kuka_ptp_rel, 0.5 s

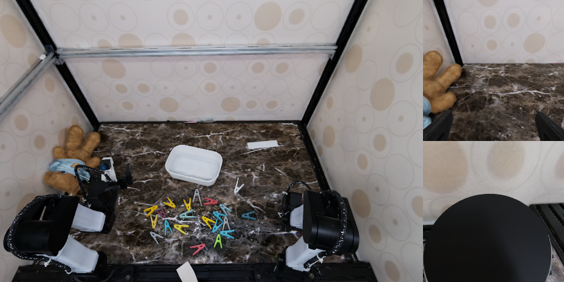R joints -14 91 13 9 67 66, 144 -500 38, -8 -92 -37, -100 8 2, 45. L joints -2 91 12 72 -9 4, 369 322 138, 98 13 -13, 12 -99 -9, 92. Camera -123 -63 883, 64 0 -77, -1 -100 0

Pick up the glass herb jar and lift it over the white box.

R: PTP_REL {A1 1.78, A2 -14.89, A3 0.83, A4 -14.54, A5 -0.15, A6 -0.55}
R: GRIP(0.0)
